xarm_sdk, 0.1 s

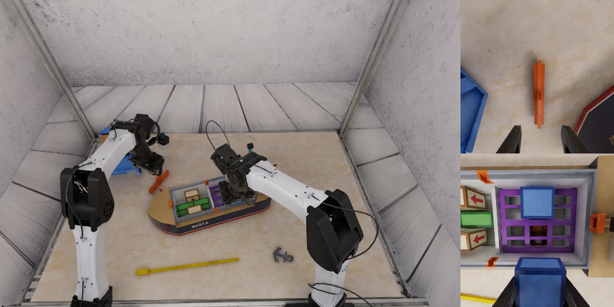R 326 -68 130, 28 9 -95, 26 -96 -1, 42. L 466 227 94, 15 -8 -99, -50 -87 0, 39. Camera -136 -49 865, 66 -1 -75, -2 -100 -1
right.set_servo_cartesian([325.6, -67.6, 130.1, -179.6, -17.3, 15.2])
right.set_gripper_position(382)
left.set_servo_cartesian([466.4, 226.8, 94.5, -179.9, -9.9, -29.9])
left.set_gripper_position(357)

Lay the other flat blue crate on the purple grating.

right.set_servo_cartesian([340.8, -60.5, 119.1, -179.2, -16.4, 15.9])
right.set_gripper_position(286)
left.set_servo_cartesian([466.3, 226.7, 94.5, -180.0, -9.8, -29.9])
left.set_gripper_position(349)
